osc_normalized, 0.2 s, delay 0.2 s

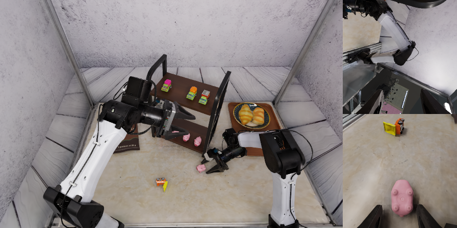R 300 -83 19, -25 80 -54, 96 29 0, 48. L 243 33 412, -3 -95 -32, 31 -31 90, 50. Camera -147 86 893, 67 0 -74, -1 -100 0

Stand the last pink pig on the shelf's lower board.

[-0.004, 0.002, -0.002, -0.007, -0.002, -0.008, 0.60, 0.000, 0.000, 0.000, 0.000, 0.000, 0.000, -0.16]
